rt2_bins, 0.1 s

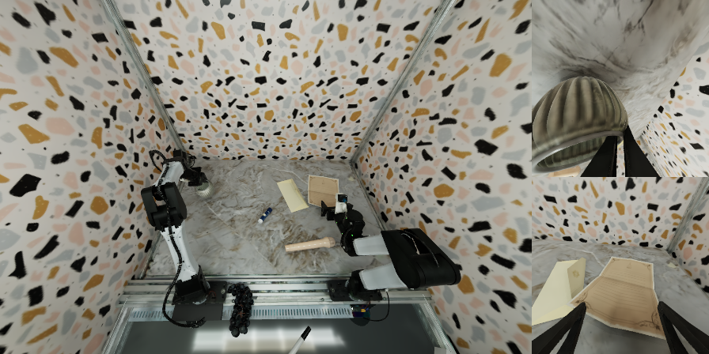R 356 -287 103, 97 2 -25, 4 -100 6, 94. L 509 387 84, 37 -32 -87, 92 -2 40, 8. Camera -53 60 794, 64 -2 -77, -1 -100 1

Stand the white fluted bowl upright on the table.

0 127 130 128 127 129 129 10 127 130 128 129 129 129 255
